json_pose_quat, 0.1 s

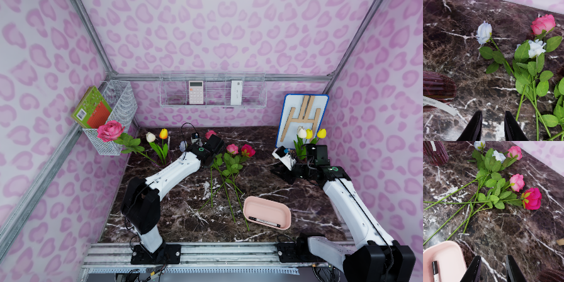R 286 -206 213, 48 58 -66, 76 -65 -1, 26. L 373 135 181, 59 25 -77, 33 -94 -5, 26. Camera -103 68 885, 63 0 -77, -1 -100 -1
{"right": {"position": [0.286, -0.206, 0.213], "rotation": [0.178, -0.826, -0.382, -0.375], "gripper": 0.026}, "left": {"position": [0.373, 0.135, 0.181], "rotation": [0.079, -0.928, -0.148, -0.332], "gripper": 0.026}}

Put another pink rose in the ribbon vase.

{"right": {"gripper": 0.027}, "left": {"position": [0.384, 0.105, 0.148], "rotation": [0.030, -0.979, -0.073, -0.188], "gripper": 0.027}}
